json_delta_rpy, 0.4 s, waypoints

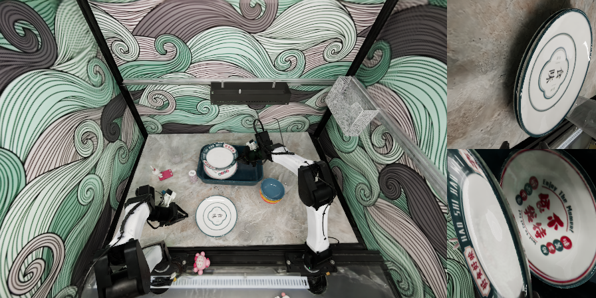R 452 -21 114, 21 75 -62, -19 -59 -78, 3. L 164 229 84, 16 -68 -71, 17 -69 70, 23. Camera -125 53 884, 65 0 -76, 0 -100 0

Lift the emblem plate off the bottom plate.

{"right": {"position": {"x": 4.0, "y": -1.5, "z": -38.8}, "rotation": {"roll": 0.8, "pitch": 0.0, "yaw": -0.7}, "grip": 0.00}, "left": {"position": {"x": -2.7, "y": -20.5, "z": -25.1}, "rotation": {"roll": 8.2, "pitch": 2.4, "yaw": 0.9}, "grip": 0.26}}
